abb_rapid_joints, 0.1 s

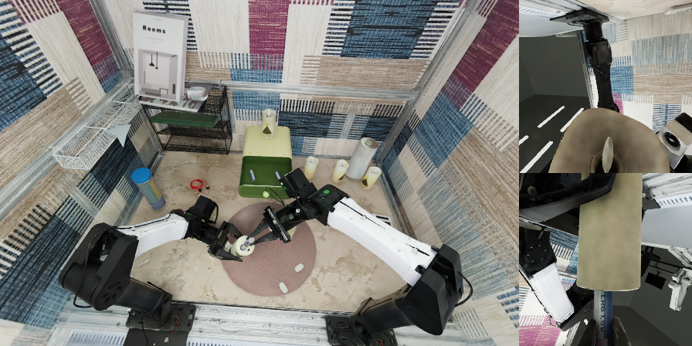R joints 42 87 77 -48 -62 100, 153 32 264, -42 81 -40, -74 -56 -37, 13. L joints -21 83 39 -27 85 -99, 163 65 164, -32 -94 -7, 93 -33 13, 52. Camera -99 6 817, 66 3 -75, 7 -100 1
T_ROB_R: MoveAbsJ [41.6,86.8,77.0,-48.3,-62.0,100.0], vmax, fine, tool0;
T_ROB_R: g_MoveTo 13.4;
T_ROB_L: MoveAbsJ [-21.1,83.1,38.6,-27.1,84.8,-99.3], vmax, fine, tool0;
T_ROB_L: g_MoveTo 51.8;

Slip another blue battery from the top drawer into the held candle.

T_ROB_R: MoveAbsJ [41.8,87.7,76.8,-48.1,-60.7,100.1], vmax, fine, tool0;
T_ROB_R: g_MoveTo 0.0;
T_ROB_L: g_MoveTo 11.0;
